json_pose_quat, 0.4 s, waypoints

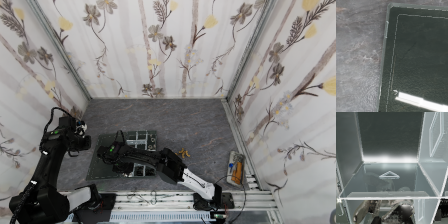R 140 154 58, -1 1 -100, 2 -100 -1, 20. L 238 365 162, 32 5 -95, 16 -99 0, 20. Camera -130 -74 887, 64 0 -77, -1 -100 0
{"right": {"position": [0.140, 0.154, 0.058], "rotation": [0.006, -1.000, -0.009, 0.004], "gripper": 0.020}, "left": {"position": [0.238, 0.365, 0.162], "rotation": [0.013, -0.983, -0.079, -0.164], "gripper": 0.020}}

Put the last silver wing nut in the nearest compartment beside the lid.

{"right": {"position": [0.144, 0.156, 0.049], "rotation": [0.018, -1.000, -0.009, -0.006], "gripper": 0.000}}
